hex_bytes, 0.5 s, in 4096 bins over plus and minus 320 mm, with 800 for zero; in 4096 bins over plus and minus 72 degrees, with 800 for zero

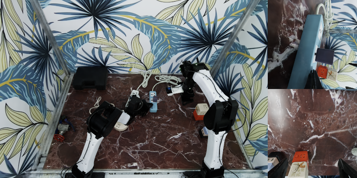R 310 740 524, 1 100 1, -2 -1 100, 88. L 134 852 542, 75 35 56, 28 -94 21, 0. Camera 890, 2 78 62, 100 -2 0

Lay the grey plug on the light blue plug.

9AB91B89A7ADBB583C77B800800800800800800FFF
